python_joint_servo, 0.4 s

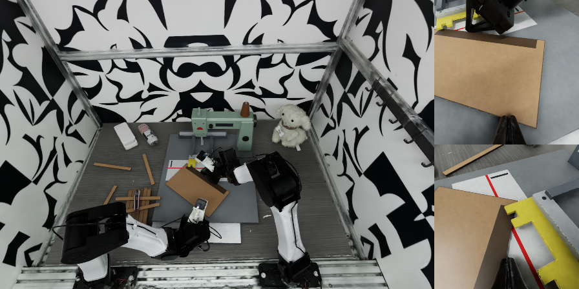R joints 26 122 62 17 -30 -24, 411 -9 27, 36 73 -59, 90 -44 0, 0. L joints -72 105 35 24 -43 -31, 212 -9 27, 79 -29 -55, -39 -92 -8, 0. Camera -132 -77 875, 64 0 -77, -2 -100 -2
right.servo_j([0.453, 2.126, 1.090, 0.294, -0.516, -0.414])
right.gripper.move(0.000)
left.servo_j([-1.263, 1.840, 0.614, 0.419, -0.746, -0.540])
left.gripper.move(0.000)

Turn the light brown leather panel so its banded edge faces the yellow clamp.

right.servo_j([0.490, 2.180, 1.157, 0.268, -0.569, -0.460])
left.servo_j([-1.255, 1.892, 0.702, 0.434, -0.614, -0.506])
left.gripper.move(0.001)
